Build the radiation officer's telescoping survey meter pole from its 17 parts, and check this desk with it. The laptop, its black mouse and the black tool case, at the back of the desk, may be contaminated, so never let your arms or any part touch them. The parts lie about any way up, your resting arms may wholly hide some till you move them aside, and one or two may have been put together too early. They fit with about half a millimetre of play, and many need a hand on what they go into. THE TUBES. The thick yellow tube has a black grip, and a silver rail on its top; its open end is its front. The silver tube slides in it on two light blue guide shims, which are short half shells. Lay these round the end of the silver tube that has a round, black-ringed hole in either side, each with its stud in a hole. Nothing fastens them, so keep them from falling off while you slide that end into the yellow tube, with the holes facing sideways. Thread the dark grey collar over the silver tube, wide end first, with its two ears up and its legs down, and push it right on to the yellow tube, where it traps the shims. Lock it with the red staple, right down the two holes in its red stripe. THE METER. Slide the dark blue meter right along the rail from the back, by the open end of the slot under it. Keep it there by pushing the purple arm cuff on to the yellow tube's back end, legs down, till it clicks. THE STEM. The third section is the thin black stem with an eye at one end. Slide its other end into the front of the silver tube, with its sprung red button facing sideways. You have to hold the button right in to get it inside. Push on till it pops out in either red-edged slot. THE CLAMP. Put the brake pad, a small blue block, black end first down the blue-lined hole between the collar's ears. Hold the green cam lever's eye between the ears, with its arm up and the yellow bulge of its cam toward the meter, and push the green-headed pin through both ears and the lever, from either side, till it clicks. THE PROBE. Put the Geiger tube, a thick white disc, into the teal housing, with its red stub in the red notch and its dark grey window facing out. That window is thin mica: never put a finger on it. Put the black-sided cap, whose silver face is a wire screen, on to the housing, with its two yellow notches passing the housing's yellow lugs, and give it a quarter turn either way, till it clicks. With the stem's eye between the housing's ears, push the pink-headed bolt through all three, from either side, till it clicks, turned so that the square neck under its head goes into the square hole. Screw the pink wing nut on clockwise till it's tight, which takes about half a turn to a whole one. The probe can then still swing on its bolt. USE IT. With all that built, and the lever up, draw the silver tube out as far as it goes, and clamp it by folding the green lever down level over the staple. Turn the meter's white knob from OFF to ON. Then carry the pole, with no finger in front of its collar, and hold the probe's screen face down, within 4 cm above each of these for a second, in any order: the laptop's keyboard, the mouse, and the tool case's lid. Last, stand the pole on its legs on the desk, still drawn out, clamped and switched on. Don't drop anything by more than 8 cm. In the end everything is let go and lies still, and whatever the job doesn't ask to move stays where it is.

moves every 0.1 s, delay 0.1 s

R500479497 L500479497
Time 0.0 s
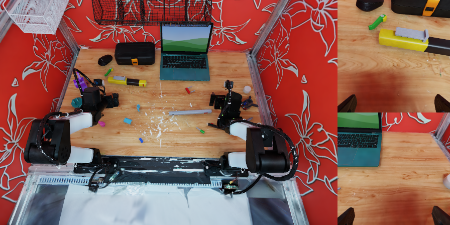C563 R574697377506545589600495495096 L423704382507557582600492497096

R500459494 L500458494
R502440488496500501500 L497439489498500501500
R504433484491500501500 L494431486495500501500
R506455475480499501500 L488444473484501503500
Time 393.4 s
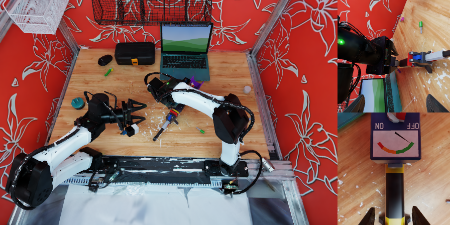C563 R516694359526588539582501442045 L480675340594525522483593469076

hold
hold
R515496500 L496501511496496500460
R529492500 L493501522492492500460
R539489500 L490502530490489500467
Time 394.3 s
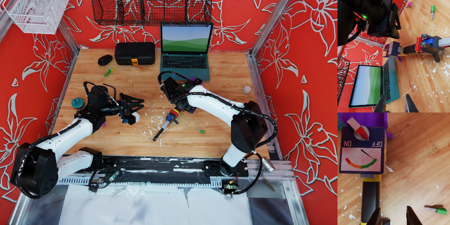C563 R529691355524588540585501447030 L477674353590528533488589456025

R502507497501479500500 L483512535484484501500
R502506498501482500500 L484512532485485501500
R502505498501481501500 L482514532485485501500
R503506498501479501500 L480515533484484500500
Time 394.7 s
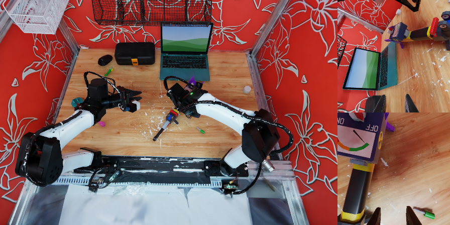C563 R532693351518589543593500463030 L473675364585533542495584445025

R504507498500482500500 L481515530485485500500
R504506497501481500500 L479516531485484500500
R502506498501479501500 L477517532485483500500
R503507497501481501500 L478516529486485500500
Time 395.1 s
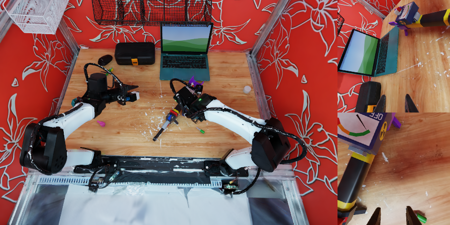C563 R535694348510589545598500480030 L468677374578538549504576436025

R502505497501480501500 L475518530486484499500
R501505497501479501500 L474519530485483499500
R501506498501481501500 L475519527486485499500
R502506497501480501500 L473520528486484499500
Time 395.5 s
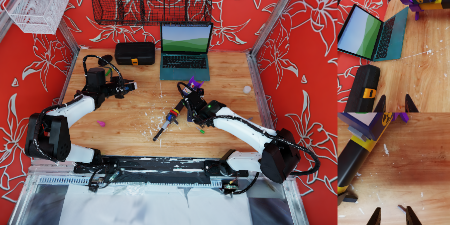C563 R538696344501589545600500497030 L461680385570543556515569429025

R501506496501479501500 L471522528486483498500
R501505496501480501500 L473522525487485499500
R501505496502479501500 L471523525486484498500
R501505495502478501500 L469524525486483498500
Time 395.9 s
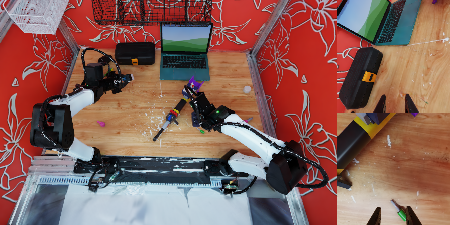C563 R541698341493590544599501514030 L453684394562548562527561425025

R501505496502480501500 L471522523487484498500
R500505495501479501500 L468525522487483498500
R501505495501478501500 L467527522487483498500
R501506495501479501500 L468526520488484498500
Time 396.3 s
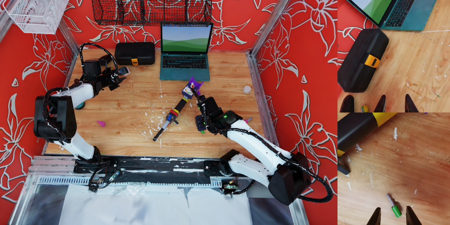C563 R544699338485590542595501531030 L445688403553553566540552425025

R501506493501478501500 L466527521486483497500
R501507490501476500500 L465526521486482497500
R501507491500478500500 L470523518487485497500
R503508488500476500500 L469523518484484495500
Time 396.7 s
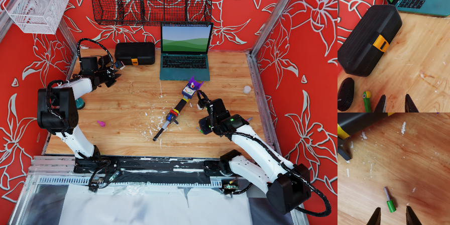C563 R547700336479589539588501547030 L435693411544558568554544428025

R504508486500474500500 L468523518481483493500
R506510483500471501500 L464524519479482491500
R506510481499469501500 L462526516478481490500
R501508486499474501500 L474526504481486492500
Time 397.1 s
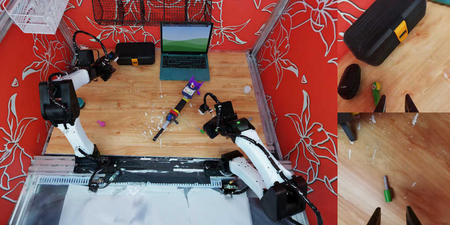C563 R551702332472590534578500563030 L426695421537564567567532433025

R495505490500481502500 L478527500482487492500
R492503495500487502500 L481527498482488493500
R493502497500492503500 L478525502484488493500
R494502499500494502500 L481522500487491495500
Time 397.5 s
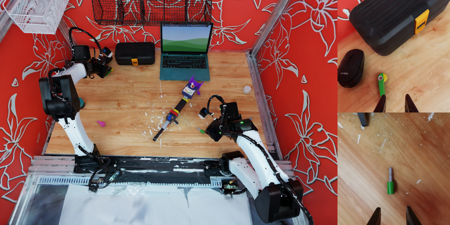C563 R552703329468590529568500574030 L419698424534570563577518439025

R495502500500496503500 L484522496487492496500
R496502501500497502500 L487522496488493496500
R497500502 L487521497489493496500
R499499503 L487521496489494497500
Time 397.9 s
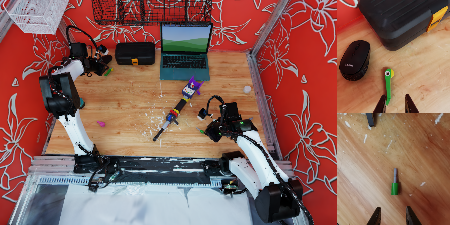C563 R550703329465590527564501577030 L415699426532573561582510444025

R500499503 L486521496490494497500
R500499503 L487520496490494497500
R501500502 L488520496490494497500
L490519496491495498500
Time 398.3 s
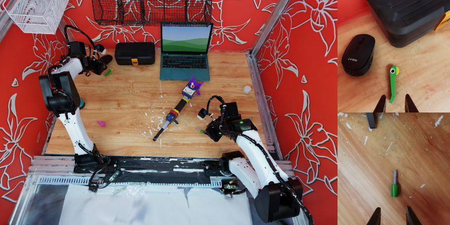C563 R550703329464589528563501577030 L412700427531575559586505448025

L493518495493497499500
L495518493494498499500
L495518494494499500500
L495517494494499500500
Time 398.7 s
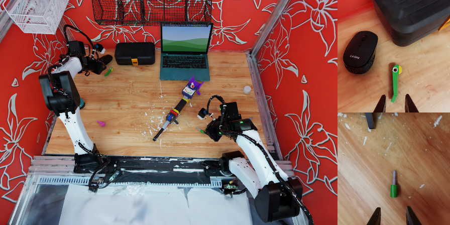C563 R550703330464589528564501577030 L411701427530576558587503451025

L495517494494499500500
L496515495495499500500
L498509496
L499503499
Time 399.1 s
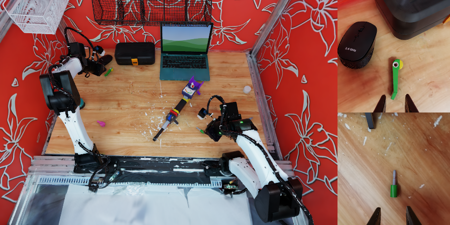C563 R550703330464589528564501577030 L410705426530578554588501452025

hold
hold
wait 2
R498511501 L502509504501501500500
R497520502499501499500 L504516507
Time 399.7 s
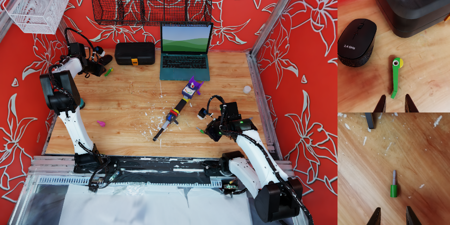C563 R550703330464589528564501577030 L410705426529579554588500452025

R496525503 L505521509502501500500
R496517505 L506517508
R495511509503502500500 L506512508503501500500
R495509509504501500500 L506510507
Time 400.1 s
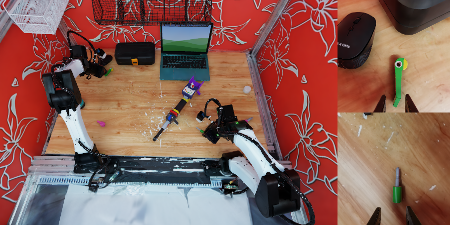C563 R550711329466591524565504576030 L409711427529579554588500452025

R496509508503501500500 L506512505
R497508506 L507512503
R496506506 L508511503
R496507505 L508510504
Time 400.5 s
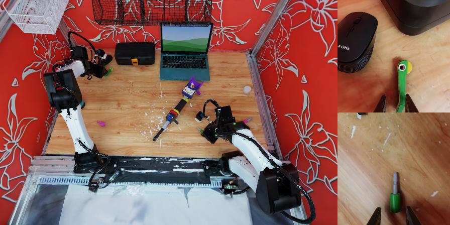C563 R549714330466590526565503576030 L409713429529578555588501452025

R496507505 L509511504
R497507505 L509511504
R497504504 L508508503
R497501504 L507505503
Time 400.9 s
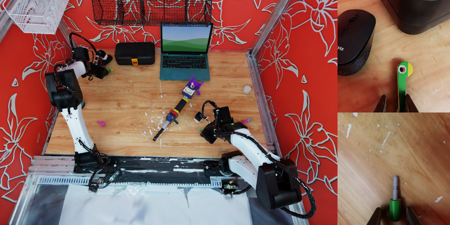C563 R548717331466590526565503576030 L409715429529578555587501452025

R498500503 L507502502
L507501502
L507502502
L507502502
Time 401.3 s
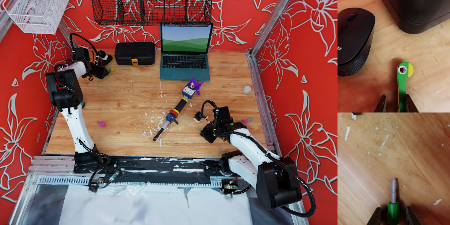C563 R548717332465590527565502576030 L410716430529578555588501452025

L506502501
L504503499
L501504498
L500504497
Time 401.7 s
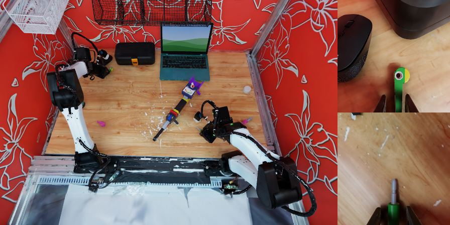C563 R548717332466590527565502576030 L411715431530578556587502451025

L500502498
hold
hold
hold
R500500500500500500479 L500500499500500500482
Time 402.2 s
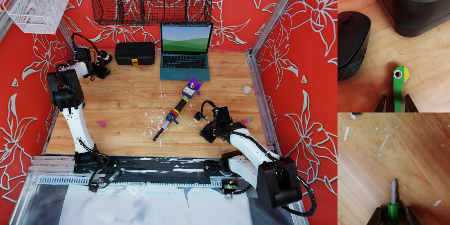C563 R548717332466590527565502576030 L411716430530578555587501451025

R500500499500500500479 L500501499500500500482
R500500499500500500490 L500500500500500500492
hold
hold
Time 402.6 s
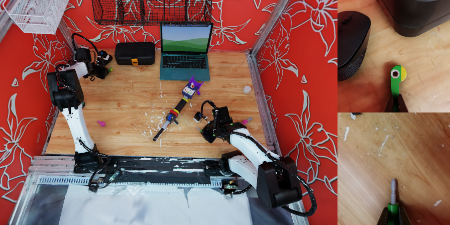C563 R548717332466590527565502576012 L411716430530578555587501451008

hold
hold
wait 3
R500485500 L502485499
R500470500 L504470498499500499500
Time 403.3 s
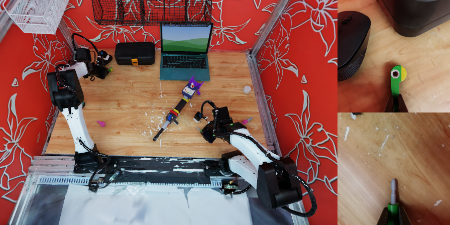C563 R548717331466590527565502576012 L411716430530578555587501451007

R497457501501500496500 L518469492495500496500
R493450503502500492500 L531469488494500493500
R493454499500500489500 L543470486493500491500
R500471497497503490500 L534470490497500493500
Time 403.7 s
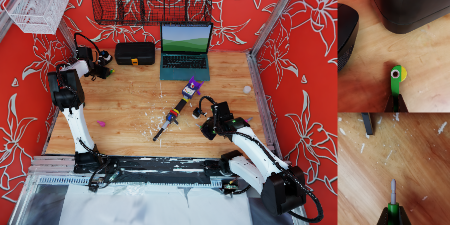C563 R545704333468590529563497578012 L416716427532581549588494452007

R503473497497505488500 L533473488496500492500
R502470496497505486500 L534475486495499491500
R497459498499503485500 L540478482493499489500
R500466502501504488500 L533479484495500491500
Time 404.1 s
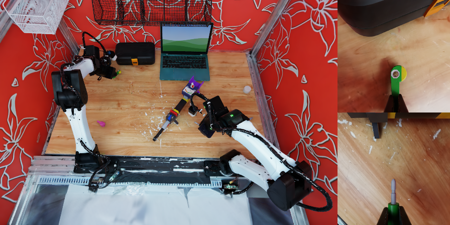C563 R543694331478594527561492579012 L427714423536583542587485454007

R503473501503505487500 L537479481494500490500
R504479499503504485500 L537479479492499490500
R499474500505503484500 L541479476491499489500
R500476504506504488500 L534479481493500491500
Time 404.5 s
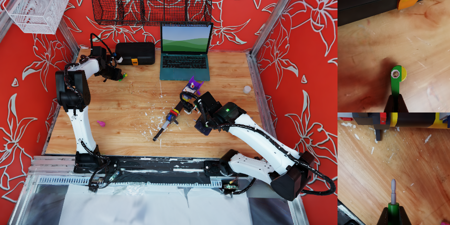C563 R540686331489595529559483579012 L437714417542584534586475457007

R501479505508504488500 L534479478492500491500
R501482504509504487500 L534479475491499490500
R497481504510502486500 L538478471489498490500
R499483506509503489500 L531478476492499491500
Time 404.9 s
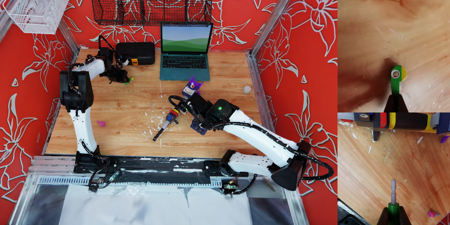C563 R538680330500594534555472579012 L447714410546585525585465461007

R500486507511503490500 L532477475491499492500
R500487507513502490500 L532479472490498492500
R495487506515500489500 L535479466488498492500
R497487508513501492500 L529479472490499492500
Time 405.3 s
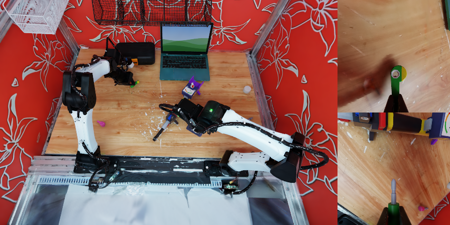C563 R536678330509591541550460577012 L456713402550585516584457466007

R496489509514502493500 L530478471489498493500
R496491509516501493500 L529478469488497493500
R493493508517499492500 L532478464486497493500
R496494508514500494500 L526478471490498493500
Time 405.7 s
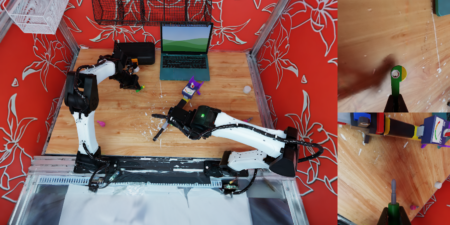C563 R533677330515585551544448573012 L465712393552585506583451474007

R496501509517500494500 L527475471487495493500
R494506509520499493500 L528473470484492493500
R493506508518498494500 L523474474486493494500
R490513509521497497500 L526470474484491494500
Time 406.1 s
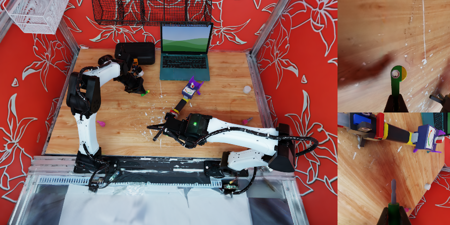C563 R531679330518576562536436568012 L472710385554584497583446485007

R488518510525496500500 L527466475482488494500
R485528509528493500500 L529462476480485494500
R482530510529493501500 L531458476479484494500
R473520516526494504500 L530456475479483495500
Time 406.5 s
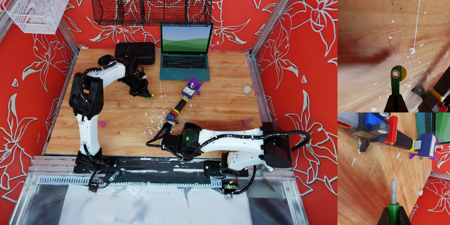C563 R529689331516563576527423558012 L480707377556582487583444504007

R465511520523495507500 L528456473478483495500
R469498518518497508500 L527457472477483496500
R479492514513499506500 L526457471476483497500
R490489510509500503500 L525457471475484498500
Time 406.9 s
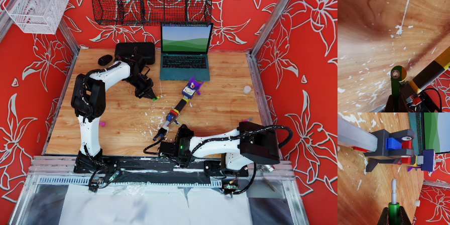C563 R522696334510550586526415546012 L488701370559578479580448529007

R496491507507501500500 L524457470475484499500
R499492506506501499500 L523457469475484500500
R500493505505501498500 L521458467474485501500
R500494504504501498500 L520457466474485502500
